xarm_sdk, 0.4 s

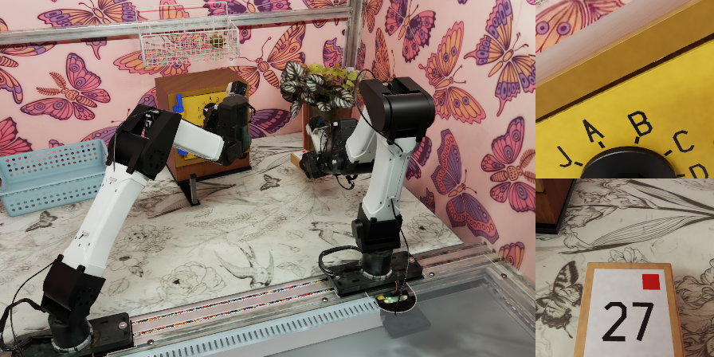R 366 -301 96, 88 15 -45, 17 -99 1, 48. L 502 -73 211, 99 12 0, 11 -88 -46, 22. Camera -685 148 715, 82 -26 -51, -30 -95 0
right.set_servo_cartesian([365.8, -300.6, 95.6, 179.0, -63.4, 10.6])
right.set_gripper_position(433)
left.set_servo_cartesian([501.6, -73.2, 211.5, -90.2, -62.4, -82.8])
left.set_gripper_position(199)

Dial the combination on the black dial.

right.set_servo_cartesian([365.9, -300.7, 95.8, 178.9, -63.5, 10.6])
right.set_gripper_position(38)
left.set_servo_cartesian([501.5, -73.1, 210.5, 89.9, -62.4, 96.8])
left.set_gripper_position(0)
